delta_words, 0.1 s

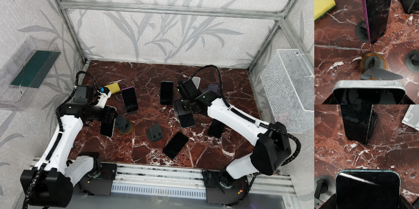R 134 730 465, -14 86 49, 97 1 26, 71. L -218 734 427, 31 84 45, 93 -17 -33, 71. Camera 898, 1 84 55, 100 -1 0

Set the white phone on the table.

R left 21 up 15 near 43 tipaway 1 ccw 7 close 41 L left 27 down 11 near 2 tipnear 7 ccw 7 tipleft 3 close 41
